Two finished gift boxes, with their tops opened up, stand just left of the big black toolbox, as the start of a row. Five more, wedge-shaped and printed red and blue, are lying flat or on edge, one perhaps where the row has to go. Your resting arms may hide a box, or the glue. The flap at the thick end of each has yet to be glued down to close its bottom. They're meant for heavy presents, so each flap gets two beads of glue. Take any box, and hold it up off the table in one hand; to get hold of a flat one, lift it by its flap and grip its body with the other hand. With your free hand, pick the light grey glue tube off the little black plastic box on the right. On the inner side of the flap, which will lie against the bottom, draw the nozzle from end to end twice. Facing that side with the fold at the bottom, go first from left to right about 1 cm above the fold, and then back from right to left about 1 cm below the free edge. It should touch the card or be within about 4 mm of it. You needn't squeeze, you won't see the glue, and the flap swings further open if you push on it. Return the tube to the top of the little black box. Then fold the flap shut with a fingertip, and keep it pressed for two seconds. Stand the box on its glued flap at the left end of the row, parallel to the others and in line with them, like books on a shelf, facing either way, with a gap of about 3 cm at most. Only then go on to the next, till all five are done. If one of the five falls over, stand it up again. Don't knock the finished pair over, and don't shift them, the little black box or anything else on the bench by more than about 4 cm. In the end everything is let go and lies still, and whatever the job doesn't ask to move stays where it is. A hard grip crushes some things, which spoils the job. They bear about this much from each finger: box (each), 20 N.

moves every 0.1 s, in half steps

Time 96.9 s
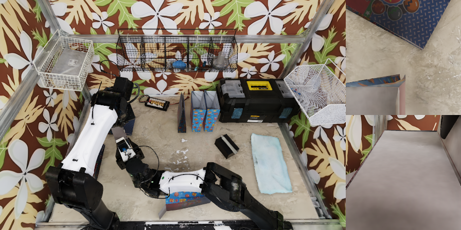C551 R449673356452505587587490548046 L448659372479589541590502543002

R502500500500500500495
R502500500500500500495
R502500500500500500495
R502500500500500500495
R502500500500500500495 L500500500500500500540
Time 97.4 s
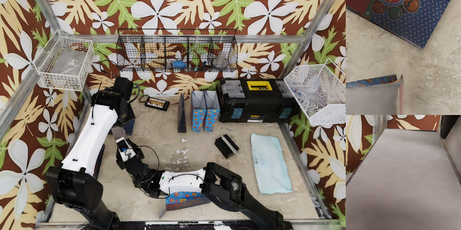C551 R449673356452505587587490548044 L448659372479589541590502543010

R500500500500500500507 L500500500500500500540
L500500500500500500540
L500500500500500500539
L500500500500500500530
L500500500500500500511
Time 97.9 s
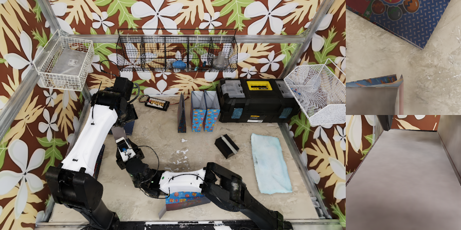C551 R449673356452505587587490549044 L448659372479589541590502543078

hold
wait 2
L506474487
L513446473
L513446471
R511496504497500505500 L513444461501500496500
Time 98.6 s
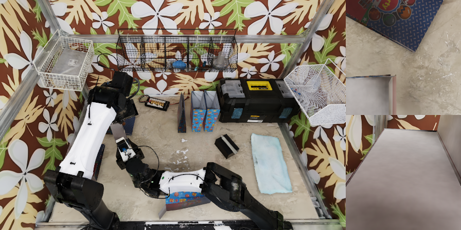C551 R449673356452505587587491549044 L450650371480587545590499543078

R522492508496500509500 L512450451499498494500
R524490508496500509500 L508456456499498494500
R545464514492500522500 L516452454507498484500
R562432517490500536500 L520454452512496476500
R564416517489500543500 L522458453513498473500
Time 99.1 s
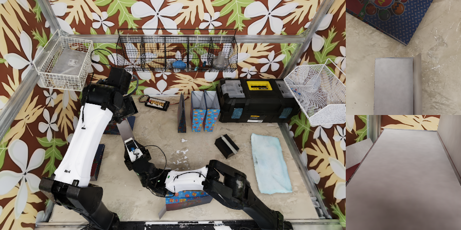C551 R457680359452511587587495549044 L452642366485586548589491544078

R569402520489502551500 L528460450519498468500
R572406518488502555500 L534470451522498464500
R563426509490500546500 L534482461519498468500
R567432510488500547500 L539484469524498465500
R571434510486502549500 L546488473528498462500
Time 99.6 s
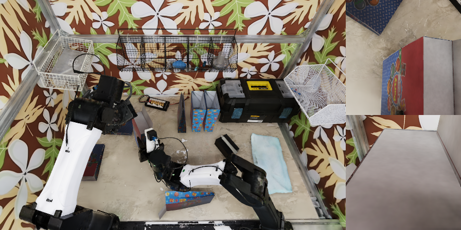C551 R471673363453509588587519545044 L456637358498582558585471544079

R560440506489502543500 L539494479523498467500
R564434505488504549500 L542494476528498462500
R570438504487504551500 L547498477533496459500
R559446500489502543500 L543504480527498467500
R565446502488504547500 L547500479530496462500
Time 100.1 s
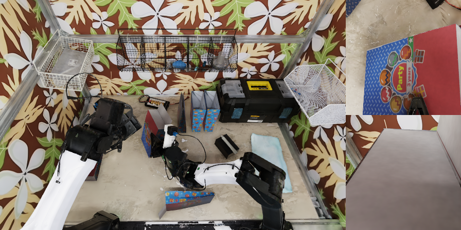C551 R485670365455509589583542538044 L463640350511573568577451540079

R569446502487506551500 L552504483535494457500
R556456496491504540500 L540510485527494467500
R561454499489506543500 L540510483530490462500
R566454496486506547500 L542508486535486457500
R580462494483508552500 L550534475534486453500
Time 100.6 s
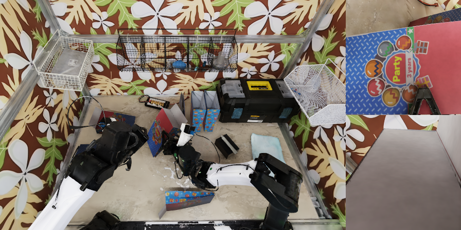C551 R498669365457509590573562528044 L472648344524560577565432533079

R584460495481510554500 L552532472536484449500
R558464494487508543500 L533506492531482458500
R553472490485506541500 L530504497529480456500
R555478490483506542500 L531508494530478452500
R551484491486506533500 L527516491523482459500
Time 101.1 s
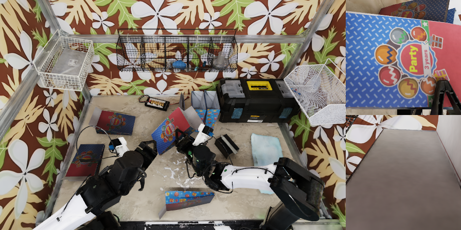C551 R511667365461509592556581516044 L482658337532543584548416524079

R555484490484508535500 L530518486522482455500
R557488488480508538500 L532510488525478447500
R547494488483506529500 L525510490520482456500
R551492489481508532500 L526512487518482452500
R548496485479506532500 L525502491519478448500
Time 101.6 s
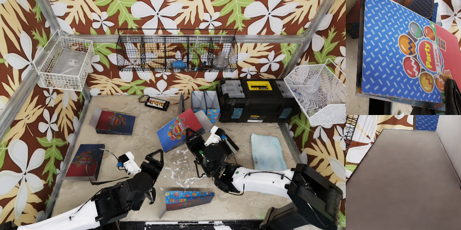C551 R520666363464512592539592504044 L489664333534527590527405518079

R544500486482504526500 L523506490516484454500
R542500486483506528500 L523508490513486457500
R536502487482504526500 L515494495512484455500
R536504485482504524500 L517492493510486455500
R528500487485504519500 L513492492507490462500
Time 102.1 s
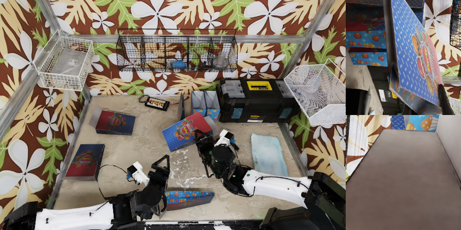C551 R528667362465516592523597492044 L497668331533516593509401513079

R517498491490502512500 L507492495506492464500
R509500492495500507500 L503490495504492467500
R507500495 L507494495505494471500
R507496495 L509498492503496473500
R508492497 L506500491502496475500
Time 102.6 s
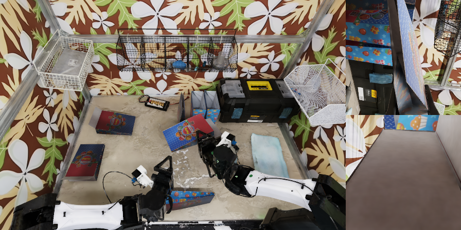C551 R529667361464518592519597488044 L500668330532509594495401511079

R506492497 L506500491501496473500
R504494497 L501500494502498479500
L495500497501498486500
L491498497502500489500
L491500497501500494500
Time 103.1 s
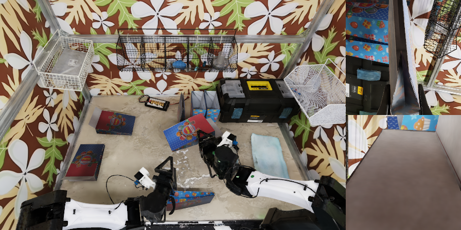C551 R529667361464517592519598489044 L501667330531505595486402510079

L491504496
L491506496
L493504497
L497500496
hold
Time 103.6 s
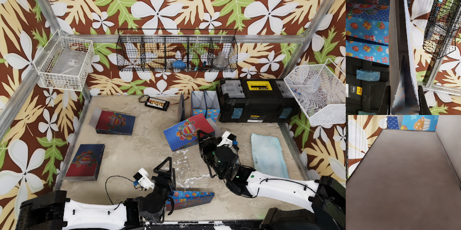C551 R529666361464517592519598489044 L501668329531505595485402510079

hold
hold
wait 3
L509502529495500497495
L518502558491500494495
L527502570489502494495
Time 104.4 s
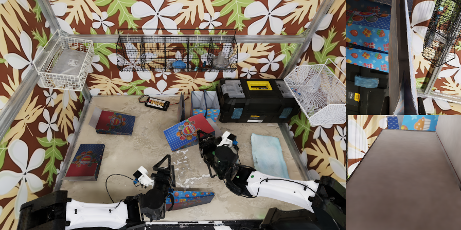C551 R529666361464517592519598489044 L500669334528506596482402512074

L541500570491506496495
L545502561493512497495
L542504555496512499495
L533496537499510496495
L532488531501510494495
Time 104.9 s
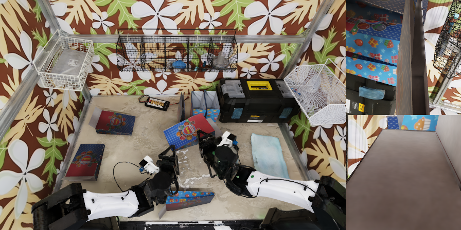C551 R529666361464517592519598489044 L504671345529511595483403517065

L528486532503508493495
L525486536503504495495
L524486532503504495495
L523484526503504495495
L519484525503504495495
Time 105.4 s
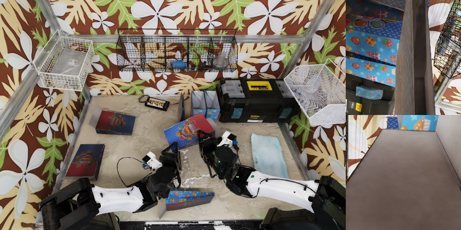C551 R529666361464517592519598489044 L506672349530511595482403517056

L517486527502504498495
L517490527502504498495
L518490523502504498495
L517492517502504500495
L512490512502504500495
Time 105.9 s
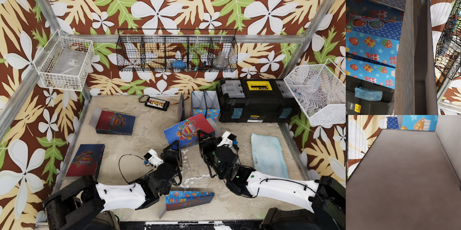C551 R529666361464517592519598489044 L507672352531511594482403517047

L510488512504502497495
L510488510504502497495
L510488510504502497495
L508490509502502500495
L505492505502502500495
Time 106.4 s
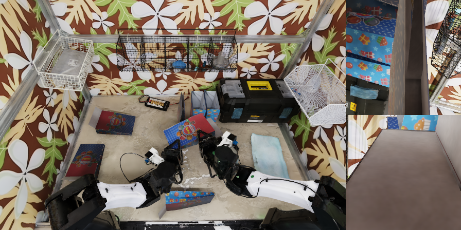C551 R529666361464517592519598489044 L508670353532510594480403516038

L503496504500500502495
L502502500500500502495
L500502500500500502495
L500504500498500502495
L500502500500500500495
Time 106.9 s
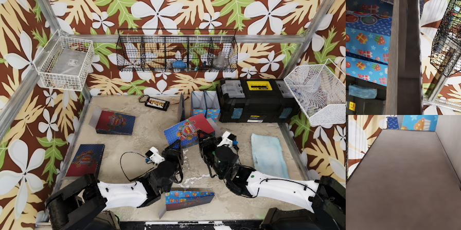C551 R529666361464517592519598489044 L509670353532509594481403516030

L500502500500500500495
hold
hold
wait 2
L500502498500500500495
L500500498500500500495
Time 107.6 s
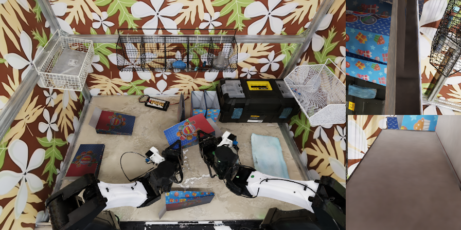C551 R529667361464517592519598489044 L509670353532509594480403516023

L500502498498500500494
L498504498498500502494
L498504500498500502494
L498504500498500502495
L500504498498500502495
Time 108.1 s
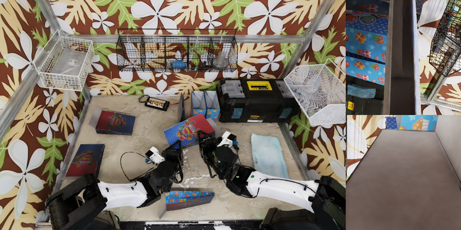C551 R529667361465518592519597489044 L509670353532509594480403516020

L500504498498500502507
hold
hold
hold
hold
hold
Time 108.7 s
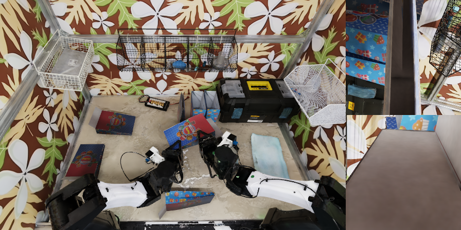C551 R529667361465518592519597489043 L509670353532509594480403516020

hold
hold
hold
hold
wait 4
R500498500500500500525
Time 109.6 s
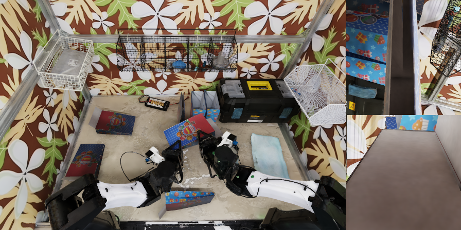C551 R529667361464518592519597489049 L509670353532510594481403517020

R500498500500500500525
R500498500500500500514
L500488502503500493500
L500488502503500493500
L500488502503500493500
R512496474 L500490500503500493500
R521492445 L500490500503500495500
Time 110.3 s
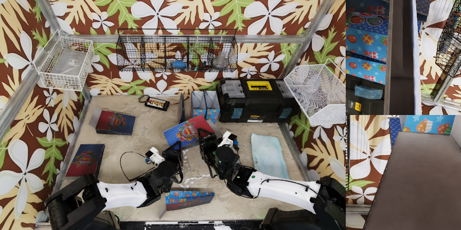C551 R530665359464516592518598490068 L509671353532511594482403517020

R523496447 L500492500
R528506438497500492500 L498500500
R531516435494500489500 L496506501497502505500
R537528445495492474500 L490512502488512510500
R540538464497488460500 L484514503480520516500
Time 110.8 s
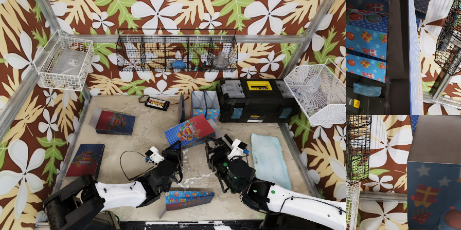C551 R535658347461511591517598495068 L508670354535512593483403519020

R538558487496482444500 L480512504475528517500
R533570492495474436500 L487520498471534517500
R530574497492468434500 L499526494467538518500
R526576495492464434500 L507524493464540517500
R524578500492462434500 L508516490466542514500
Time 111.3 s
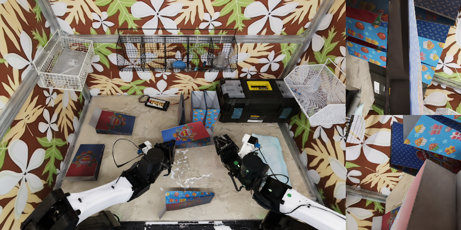C551 R546661349459521589545589499068 L503673355547531583496407537020

R523580502493458436500 L506514491468542514500
R524578508493458438500 L506512487468542514500
R520574509493456440500 L508510486468544514500
R516570511494454442500 L509506484470544512500
R517566515494454446500 L507508484470544512500
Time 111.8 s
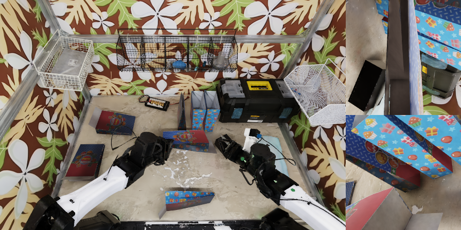C551 R556672354457538582573568506068 L502674356560548564512416553020

R518556521497454448500 L509518484468544512500
R516548523499454451500 L507520484466544512500
R515548526501454451500 L507516484467544510500
R517550525501454451500 L505510485469544508500
R517552525502454453500 L505510483469544508500
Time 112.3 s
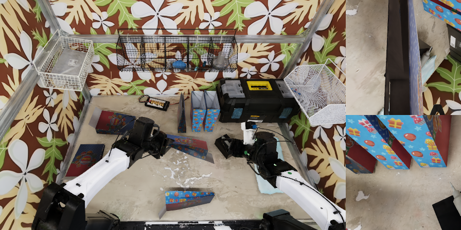C551 R563681362457553573588543521068 L502676356568563539530429563020

R519554525502456453500 L503508483469544506500
R516556523502458453500 L503508483469544506500
R514558522500458453500 L501508484469544506500
R514558520500460453500 L501508484466544504500
R513560518500462453500 L499508482466544504500
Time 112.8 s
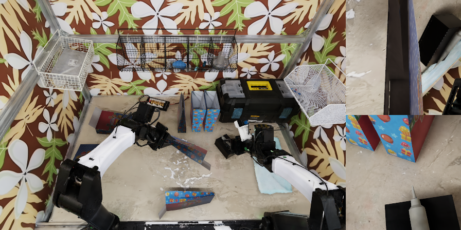C551 R568691369460564566590515540068 L503677358571570511548441565020

R507546507498472468500 L496506478474534501500
R504546501497478474500 L496506476474532501500
R504546501496484480500 L496502476476530500500
R505548503495486483500 L498498488476528500500
R503538504496490489500 L495502485480520500500
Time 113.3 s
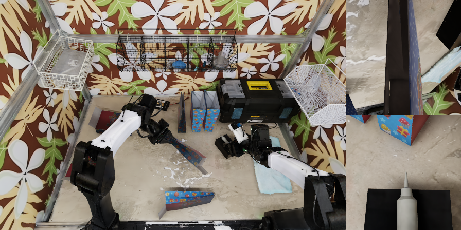C551 R569698370463570561586502551068 L503678359569572491561448560020

R501530504497494494500 L493502481482516499500
R499526504 L493498483482514499500
R496530503 L497496492483514497500
R498536498 L497498496483514497500
R497540494 L497500492481514497500
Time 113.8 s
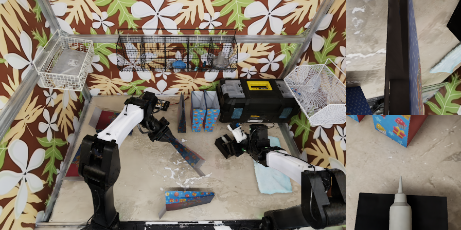C551 R569700372463569562585499552068 L503678360568571482566451557020

R497544492494498499500 L496500489480514500500
R496540491492498499500 L496498487482510499500
R496534489492498501500 L495498485484506499500
R498528488492498501500 L495498483485502497500
R498528486492498501500 L498496488487500496500
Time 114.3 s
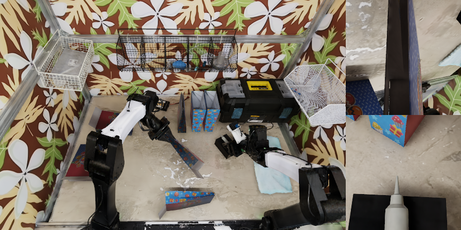C551 R569701373464569563586498552068 L502678359566571476570453555020

R495528485490498502500 L498496490487500496500
R495530485490498502500 L499498494489500498500
R496526487492498501500 L499500496494500499500
R496516491494498501500 L499500496
R497504496
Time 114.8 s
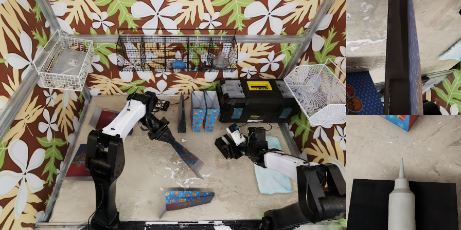C551 R569705371464571560586499552068 L502678359567569473569455557020

hold
hold
R496500499
hold
hold
